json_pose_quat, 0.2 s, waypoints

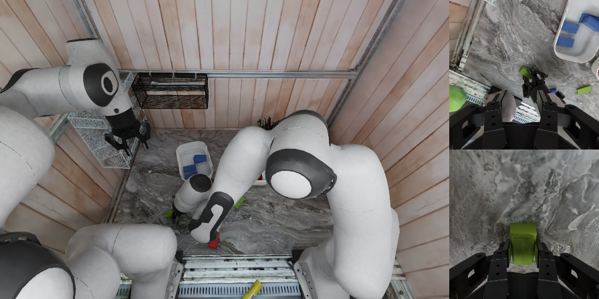R 209 272 27, 5 44 -90, -99 11 0, 29. L 299 345 365, -17 -9 -98, 49 -87 0, 40. Camera -125 58 879, 63 -1 -77, -1 -100 0
{"right": {"position": [0.209, 0.272, 0.027], "rotation": [0.168, -0.650, 0.725, 0.152], "gripper": 0.029}, "left": {"position": [0.299, 0.345, 0.365], "rotation": [0.022, 0.964, 0.250, -0.092], "gripper": 0.040}}

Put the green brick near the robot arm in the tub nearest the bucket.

{"right": {"rotation": [0.167, -0.651, 0.725, 0.153], "gripper": 0.000}, "left": {"rotation": [0.022, 0.964, 0.250, -0.093]}}
